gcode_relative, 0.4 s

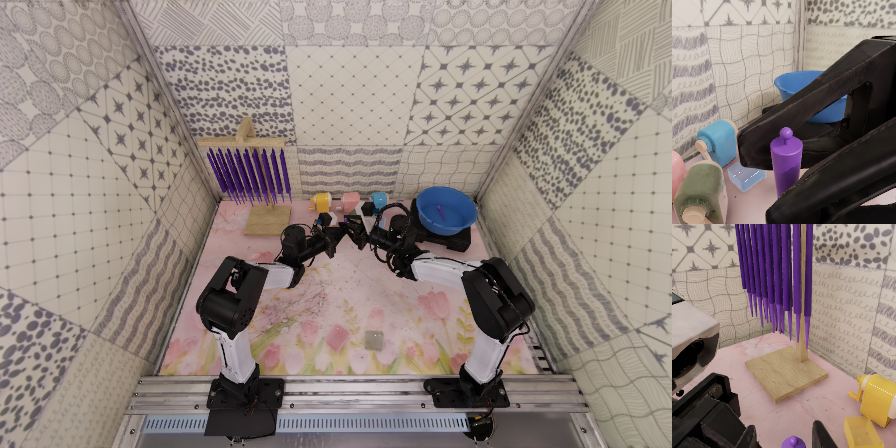R 419 30 236, 54 84 -2, 84 -54 -1, 28. L 421 29 191, 55 -83 -2, -83 -55 1, 4. Camera -119 61 881, 63 0 -77, 0 -100 0

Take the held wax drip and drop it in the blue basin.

T1 G91 G1 X0.5 Y0.1 Z-1.2 A0.0 B0.0 C0.0 S28.4
T2 G91 G1 X0.4 Y-0.1 Z-0.4 A0.0 B-0.3 C0.0 S0.0
